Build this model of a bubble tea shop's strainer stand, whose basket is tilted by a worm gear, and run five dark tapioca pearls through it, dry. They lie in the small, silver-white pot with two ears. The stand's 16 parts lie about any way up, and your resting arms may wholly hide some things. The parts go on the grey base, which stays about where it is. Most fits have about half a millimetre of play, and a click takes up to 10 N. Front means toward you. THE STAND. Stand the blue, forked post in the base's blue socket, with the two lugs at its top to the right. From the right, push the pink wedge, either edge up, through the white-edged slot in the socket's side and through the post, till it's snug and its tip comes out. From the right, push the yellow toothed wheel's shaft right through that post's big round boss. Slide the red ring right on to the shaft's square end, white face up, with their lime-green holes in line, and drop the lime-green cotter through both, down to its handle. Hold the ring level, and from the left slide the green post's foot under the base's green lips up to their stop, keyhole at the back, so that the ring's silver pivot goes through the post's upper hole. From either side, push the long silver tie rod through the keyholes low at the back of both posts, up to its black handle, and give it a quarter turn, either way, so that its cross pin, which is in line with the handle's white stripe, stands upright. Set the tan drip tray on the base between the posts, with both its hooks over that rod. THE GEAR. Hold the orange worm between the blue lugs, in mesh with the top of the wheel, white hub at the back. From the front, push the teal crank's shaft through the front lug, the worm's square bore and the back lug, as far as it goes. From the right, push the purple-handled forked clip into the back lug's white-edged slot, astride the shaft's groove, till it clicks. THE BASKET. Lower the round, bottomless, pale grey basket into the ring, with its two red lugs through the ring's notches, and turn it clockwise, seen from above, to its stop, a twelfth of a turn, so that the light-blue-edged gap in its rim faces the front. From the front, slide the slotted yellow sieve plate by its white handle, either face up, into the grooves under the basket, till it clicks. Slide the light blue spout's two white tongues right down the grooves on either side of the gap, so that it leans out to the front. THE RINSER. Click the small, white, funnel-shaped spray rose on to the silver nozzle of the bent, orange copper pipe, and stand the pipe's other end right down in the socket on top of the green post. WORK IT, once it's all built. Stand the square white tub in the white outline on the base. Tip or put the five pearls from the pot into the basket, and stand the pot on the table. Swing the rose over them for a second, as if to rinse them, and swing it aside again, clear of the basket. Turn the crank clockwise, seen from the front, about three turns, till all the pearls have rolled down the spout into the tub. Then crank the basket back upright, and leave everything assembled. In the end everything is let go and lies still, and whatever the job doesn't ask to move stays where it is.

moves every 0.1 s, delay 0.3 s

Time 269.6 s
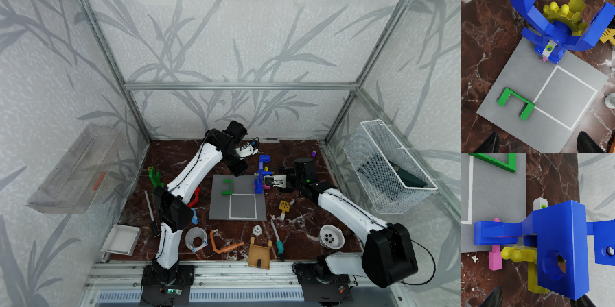C550 R553682367453564561505433574057 L512663366532592521552501415062

R492470477487505515500 L464504510504500500500
R491472477486504514500 L466503508503501500500
R490473476485504514500 L465502508504501500500
R490473474484504514500 L464503507504501499500
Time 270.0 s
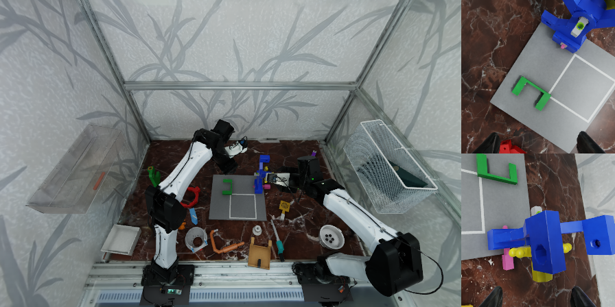C550 R553675363450565558516441579057 L501667370530593522554503416062

R490475474485504513500 L465505503503501500500
R491474472485504513500 L465505501503501500500
R491474470485504514500 L465505500504501500500
R492475470485504513500 L466505499503501499500
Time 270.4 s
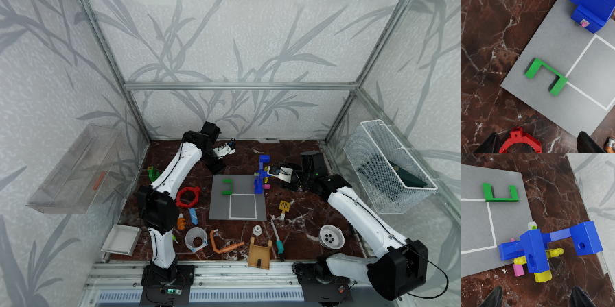C550 R551667360447565555527452583057 L490671372527594522555503417062

R493473469485504513500 L465506497503500499500
R493473468484504513500 L465507496504500499500
R494475469484504512500 L467508494503501500500
R494476467484504512500 L467508493503501500500
